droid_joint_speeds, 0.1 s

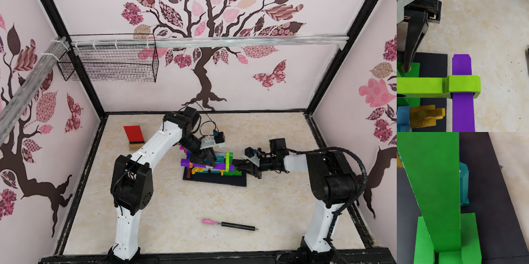R joints 5 113 55 -1 -58 -56, 375 -131 43, 20 87 -45, 98 -22 2, 20. L joints -28 119 109 -72 47 64, 324 -2 176, -24 -70 -68, -97 16 18, 25. Camera -126 64 894, 64 -1 -77, -3 -100 0

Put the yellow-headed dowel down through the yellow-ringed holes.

[-0.12, -0.30, -0.21, 0.15, 0.44, 0.45, 0.43, 0.06, 0.03, 0.12, -0.11, 0.01, 0.07, 0.71]
